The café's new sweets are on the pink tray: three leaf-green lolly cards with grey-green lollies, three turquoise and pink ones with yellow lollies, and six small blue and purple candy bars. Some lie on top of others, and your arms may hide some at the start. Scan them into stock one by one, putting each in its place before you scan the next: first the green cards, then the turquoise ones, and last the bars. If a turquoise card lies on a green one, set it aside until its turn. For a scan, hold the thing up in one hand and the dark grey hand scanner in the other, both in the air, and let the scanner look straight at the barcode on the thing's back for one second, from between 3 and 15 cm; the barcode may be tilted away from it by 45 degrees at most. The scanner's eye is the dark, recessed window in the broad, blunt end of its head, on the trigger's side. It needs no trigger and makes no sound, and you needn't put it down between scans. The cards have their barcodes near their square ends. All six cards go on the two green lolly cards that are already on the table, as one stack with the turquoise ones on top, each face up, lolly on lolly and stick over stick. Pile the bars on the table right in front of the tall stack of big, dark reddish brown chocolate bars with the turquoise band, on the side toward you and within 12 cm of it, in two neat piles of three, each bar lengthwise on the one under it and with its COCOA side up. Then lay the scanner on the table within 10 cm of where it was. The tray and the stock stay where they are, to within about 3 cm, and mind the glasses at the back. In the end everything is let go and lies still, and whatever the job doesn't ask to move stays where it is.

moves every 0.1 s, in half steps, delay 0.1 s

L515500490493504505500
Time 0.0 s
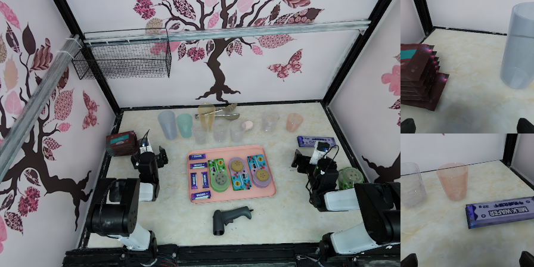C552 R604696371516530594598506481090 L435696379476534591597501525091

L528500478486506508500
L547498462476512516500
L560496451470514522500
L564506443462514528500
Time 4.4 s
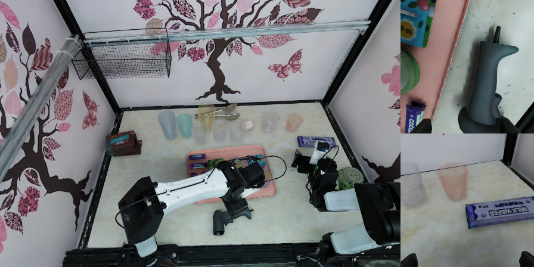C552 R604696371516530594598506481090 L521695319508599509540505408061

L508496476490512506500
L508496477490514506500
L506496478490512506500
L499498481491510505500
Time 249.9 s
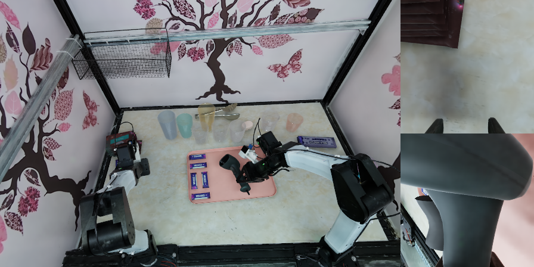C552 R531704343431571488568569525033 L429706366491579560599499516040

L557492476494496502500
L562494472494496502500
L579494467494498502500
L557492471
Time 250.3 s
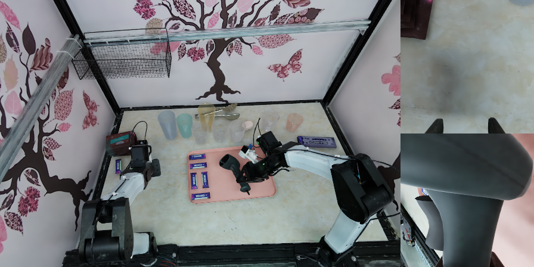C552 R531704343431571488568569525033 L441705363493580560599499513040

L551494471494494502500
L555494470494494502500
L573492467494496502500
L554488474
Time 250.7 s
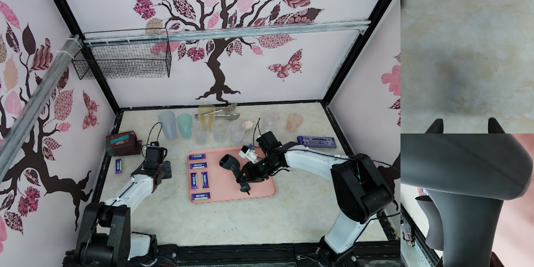C552 R531704343431571488568569525033 L454705359495582558599499511040

L550484479499492503500
L555480481500492504500
L573474482501496504500
L554476490
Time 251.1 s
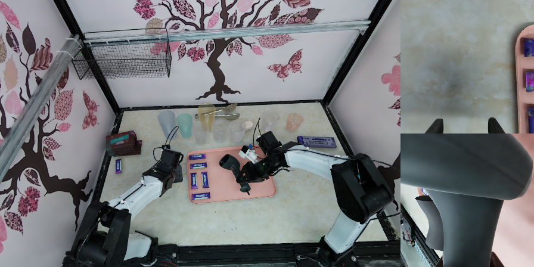C552 R531704343431571488568569525033 L464704356495582557600499509040

L549480487500492504500
L554484483498494505500
L571482479498496505500
L552482484500496504500
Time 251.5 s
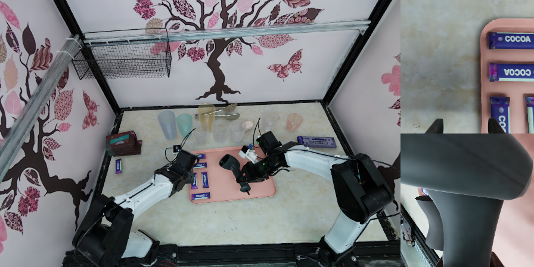C552 R531704343431571488568569525033 L475703354497582557600499508040

L545482484500494504500
L544484485498494507500
L552484484498496507500
L547484484500496506500
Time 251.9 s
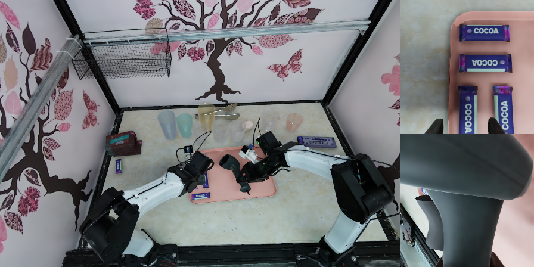C552 R531704343431571488568569525033 L485702352497583556600498507040

L525484488500494506500
L515486490501494508500
L512486491501496508500
L513486490501498508500
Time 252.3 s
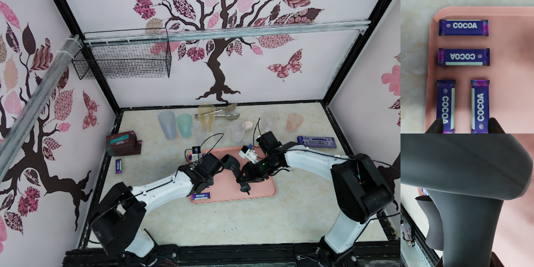C552 R531704343431571488568569525033 L491702351497583556600498508040

L514486492501498508500
L512486493501498508500
L510486494501498508500
L510486492501498508500
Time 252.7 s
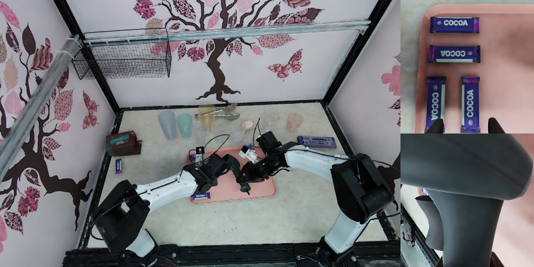C552 R531704343431571488568569525033 L494701350497583555600498508040

L508486493501498508500
L502488495501498508500
L497488497501498508500
L492488497501500508500
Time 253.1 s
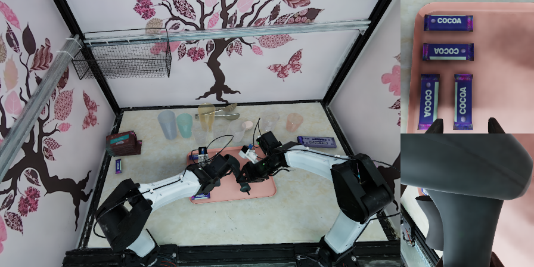C552 R531704343431571488568569525033 L496701350497584555600498509040

L493488498501500508500
L495488498503500507500
L495488498501500508500
L495488498503500507500
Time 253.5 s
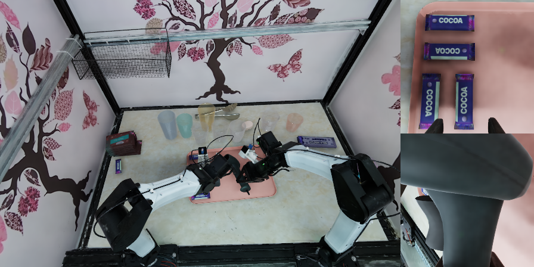C552 R531704343431571488568569525033 L495701350496583555600499509040

L495492498502500506500
L495498498
hold
hold
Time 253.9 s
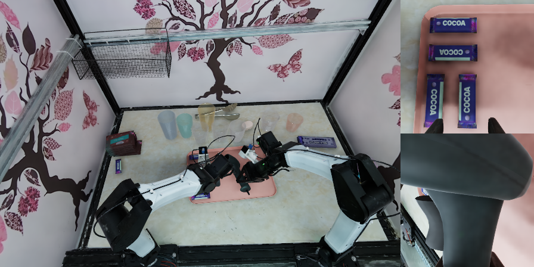C552 R531704343431571488568569525033 L495700350494583556600501509040

hold
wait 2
L501518508500500500507
L502536516500500500507
L502536516
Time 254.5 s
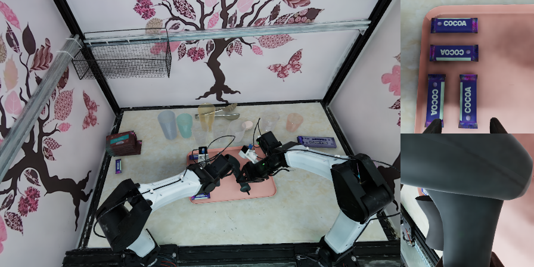C552 R531704343431571488568569525033 L495701350494583556600501509046

L499546515
L493546516
L491548516
L492546514
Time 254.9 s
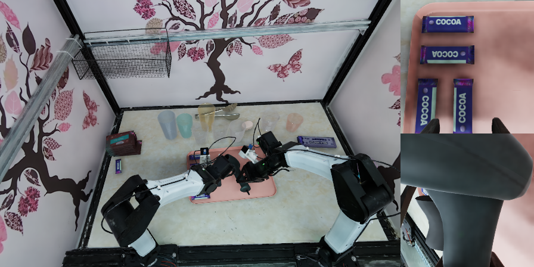C552 R531704343431571488568569525033 L496706352493582556600502509046

L495538510
L495534508
L494534507
L491536505
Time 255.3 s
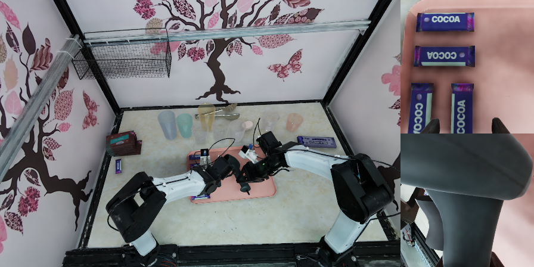C552 R531704343431571488568569525033 L496709353494582557600501509046

L493538503
L493534503
L492526501
L492520501
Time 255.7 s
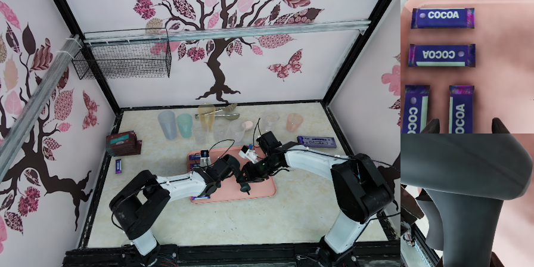C552 R531704343431571488568569525033 L496712354494582557600501509046

L489520500
L489520500
L489520500
L493516498
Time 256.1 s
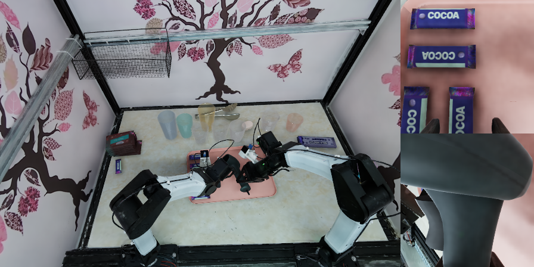C552 R531704343431571488568569525033 L495713354493582557600502509046

L499510498
L501506497
L501504497
hold
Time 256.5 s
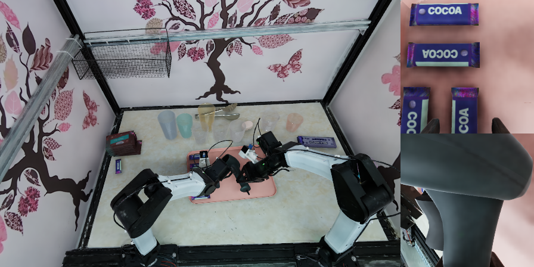C552 R531704343431571488568569525033 L495714354494583556600502509046

hold
hold
hold
L500500500500500500468
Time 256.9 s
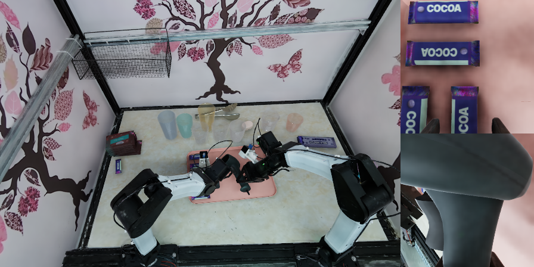C552 R531704343431571488568569525033 L495714354494583556600501508046

L500500500500500500468
L500500500500500500483
hold
hold
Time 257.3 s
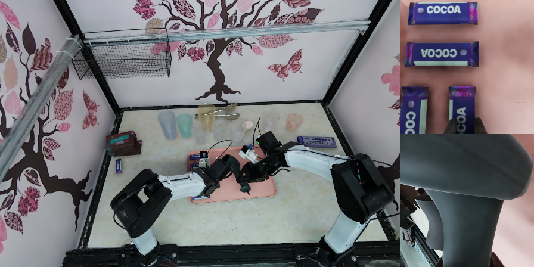C552 R531704343431571488568569525033 L495714354494583556600501508015

hold
L499486498
L500472500
L502450506498498494500
L504426511498496490500
L514404525498494477500
L521394532499492470500
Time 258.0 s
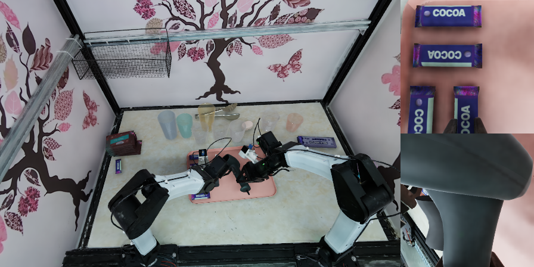C552 R531704343431571488568569525033 L495708355495584554599499510015

L524396534494490464500
L523402532492490462500
L525404531490490459500
L526402528490490459500
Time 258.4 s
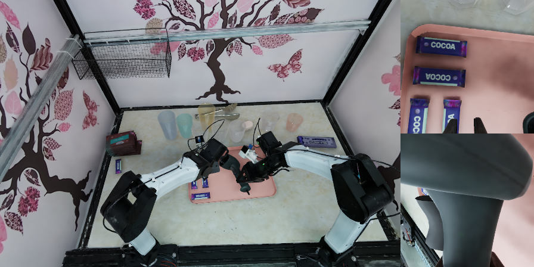C552 R531704343431571488568569525033 L497696362506586551597483516015

L526410522492490462500
L526418518493492466500
L519444505495496476500
L513462499496498484500
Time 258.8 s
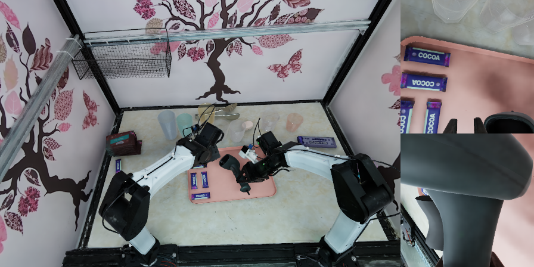C552 R531704343431571488568569525033 L500686367517586549593469522015

L509474496498498490500
L511474500502498493500
L510470505503498492500
L510470505505498492500
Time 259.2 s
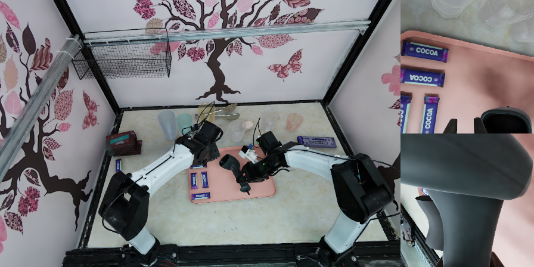C552 R531704343431571488568569525033 L500687365518587546592469523015

L508472505504498494500
L505480502
L504484500
L502490499
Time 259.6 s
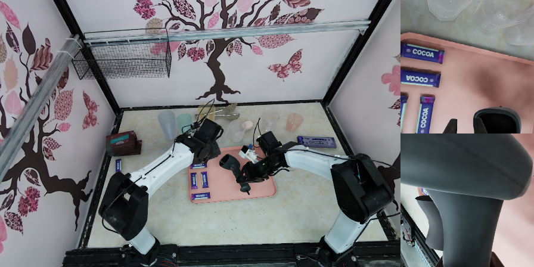C552 R531704343431571488568569525033 L501684366519586548591467524015

L501496497
L499496498
hold
hold
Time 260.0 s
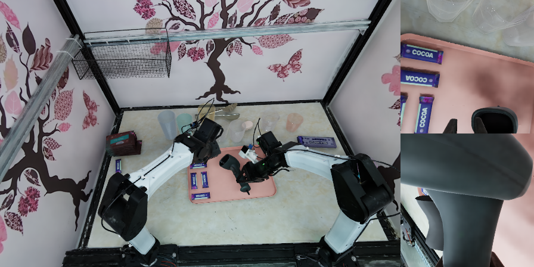C552 R531704343431571488568569525033 L501683366520585548591466524015

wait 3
L496514491502502506500
L493524481504504511500
L486542469507508523525
L485554461510510531525
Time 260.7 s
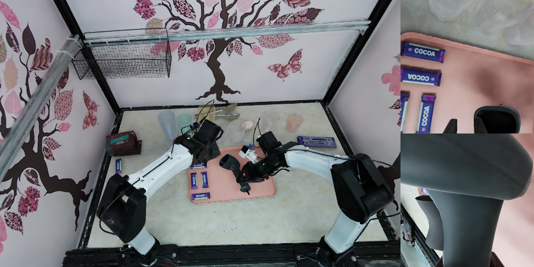C552 R531704343431571488568569525033 L500685363517586548592469522026

L480560460512512536514
L478556466514510535500
L481540479513508529500
L482532488514506525500
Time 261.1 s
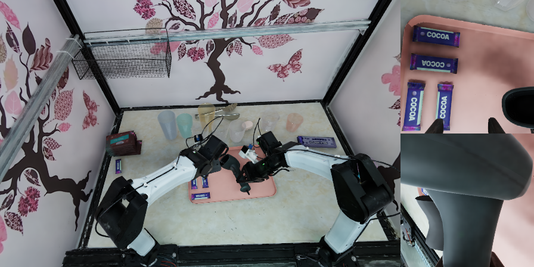C552 R531704343431571488568569525033 L498694356507587549597484516040

L483526489513506523500
L483528485511506522500
L484528487508506520500
L486520492508504516500
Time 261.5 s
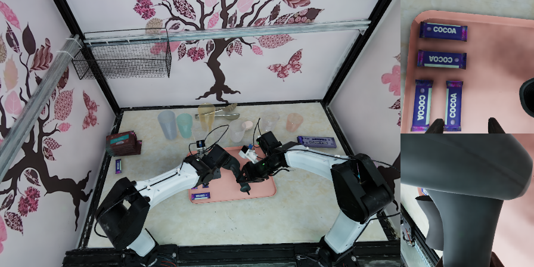C552 R531704343431571488568569525033 L497698353502585552599491512040

L487518494508502514500
L486518492506502515500
L487520490506504515500
L485524489504504516500
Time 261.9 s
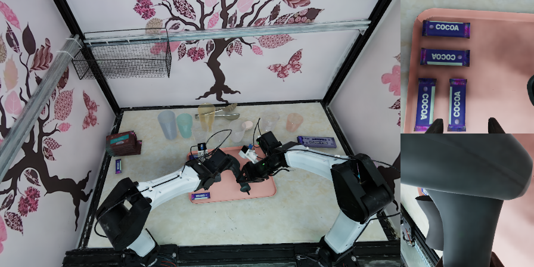C552 R531704343431571488568569525033 L497699351499584554599495510040

L485524489504504516500
L487518494503502514500
L489514498504502511500
L489512500504500509500
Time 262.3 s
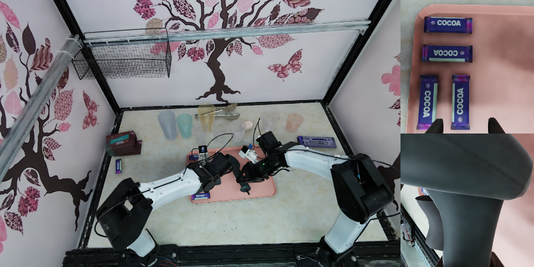C552 R531704343431571488568569525033 L496700351497584555599497510040

L489514498502502510500
L489514498502502510500
L489514498502502510500
L490514497501500508500
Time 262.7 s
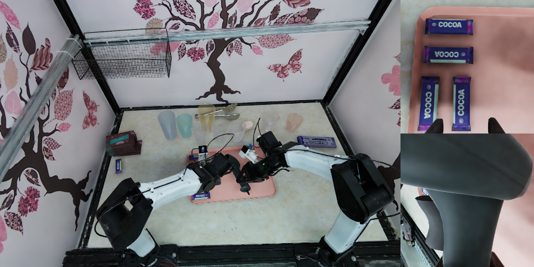C552 R531704343431571488568569525033 L495701351496583556600499509040

L495510498
L497508499
L497508499
L497508499
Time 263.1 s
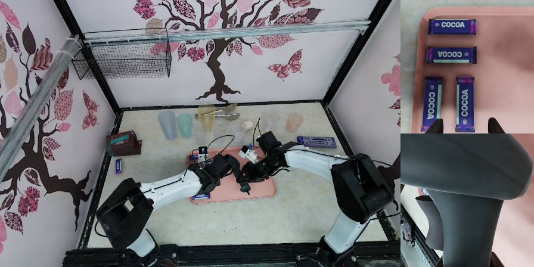C552 R531704343431571488568569525033 L495701351494582556600500509040

L497504499
hold
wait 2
L500514506
L501528513
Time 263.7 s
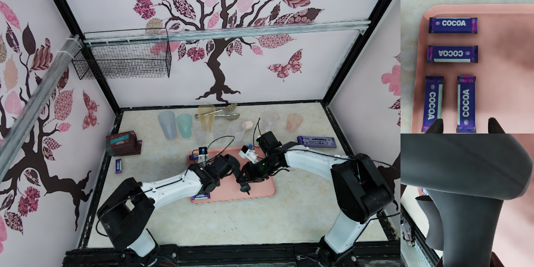C552 R531704343431571488568569525033 L495703351494583556600501509040

L500526511
L501526513501500497500
L502520516504498494500
L500522517504498494500
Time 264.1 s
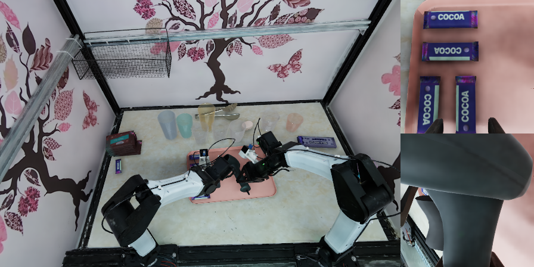C552 R531704343431571488568569525033 L495707351494583556600502509040

L499520515
L501510513
L501508514
L501510513
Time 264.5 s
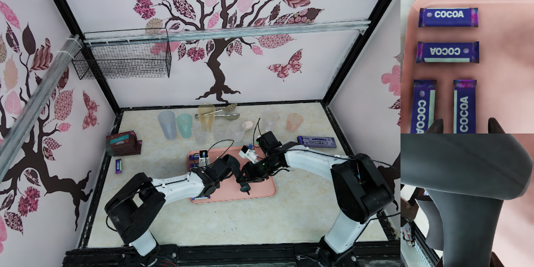C552 R531704343431571488568569525033 L495710352494582557600501509040

L498518511
L497518510
L499512509
L499504509
